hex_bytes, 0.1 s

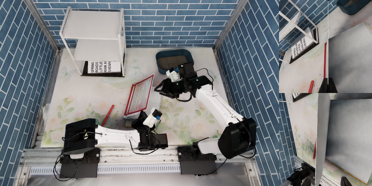R 116 764 410, -70 69 18, 70 72 -6, 40. L 30 808 306, -4 34 94, 79 58 -18, 2. Camera 963, 2 89 46, 100 -2 0

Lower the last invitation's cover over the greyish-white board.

7E077E8067A580A807917800800800800800800FFF
